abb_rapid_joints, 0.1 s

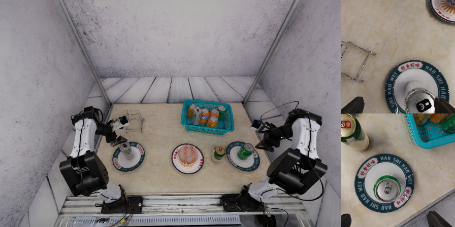R joints -37 89 86 -87 -25 -99, 257 -410 219, 28 33 -90, 86 -50 9, 88. L joints 21 88 80 -74 37 87, 307 320 211, 31 -52 -79, -91 -40 -10, 82. Camera -139 55 875, 67 0 -75, -1 -100 -1
T_ROB_R: MoveAbsJ [-37.0,88.8,86.4,-86.5,-25.5,-98.7], vmax, fine, tool0;
T_ROB_R: g_MoveTo 87.7;
T_ROB_L: MoveAbsJ [21.4,88.4,80.0,-74.4,36.6,87.0], vmax, fine, tool0;
T_ROB_L: g_MoveTo 81.8;

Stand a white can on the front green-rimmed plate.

T_ROB_R: g_MoveTo 87.9;
T_ROB_L: MoveAbsJ [16.1,92.9,85.1,-69.2,26.5,82.4], vmax, fine, tool0;
T_ROB_L: g_MoveTo 82.4;
